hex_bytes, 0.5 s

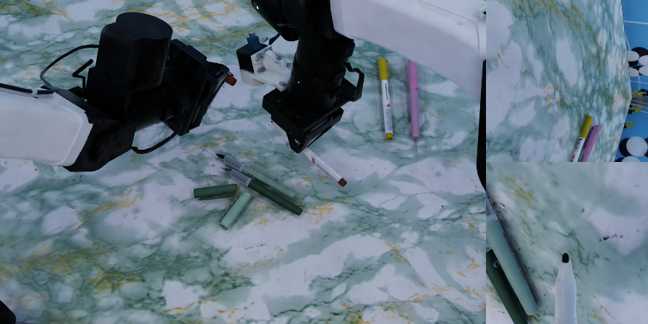R 75 643 399, -8 99 -12, 74 14 66, 9. L -31 611 482, 55 50 67, 35 -87 36, 12. Camera 707, 0 87 50, 100 0 0

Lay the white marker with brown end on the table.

7DB82879D9037EF785FFF6968158137F4788806FFF
